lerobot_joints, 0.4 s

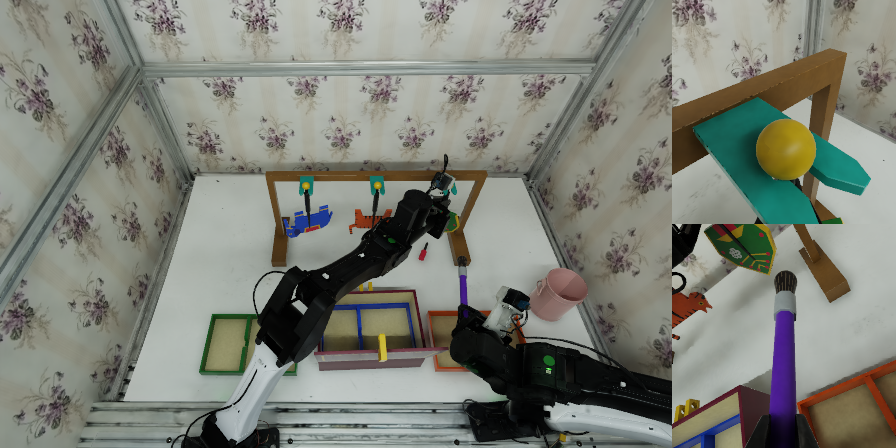R joints 65 39 28 -44 54 86, 192 -213 159, 88 -5 -47, -32 -79 -52, 15. L joints -49 135 112 10 0 -1, 445 -221 220, 63 -74 -22, -76 -65 0, 12. Camera -109 95 891, 61 -6 -79, -10 -99 0
{"right_j1.pos": 64.8, "right_j2.pos": 39.4, "right_j3.pos": 27.8, "right_j4.pos": -44.2, "right_j5.pos": 54.0, "right_j6.pos": 86.0, "right_grip.pos": 15, "left_j1.pos": -49.4, "left_j2.pos": 134.6, "left_j3.pos": 111.6, "left_j4.pos": 9.8, "left_j5.pos": -0.1, "left_j6.pos": -0.8, "left_grip.pos": 13}

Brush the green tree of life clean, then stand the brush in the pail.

{"right_j1.pos": 65.2, "right_j2.pos": 39.8, "right_j3.pos": 27.9, "right_j4.pos": -41.9, "right_j5.pos": 58.1, "right_j6.pos": 86.1, "right_grip.pos": 0, "left_j1.pos": -49.4, "left_j2.pos": 134.0, "left_j3.pos": 111.5, "left_j4.pos": 8.5, "left_j5.pos": -0.1, "left_j6.pos": -0.9, "left_grip.pos": 0}
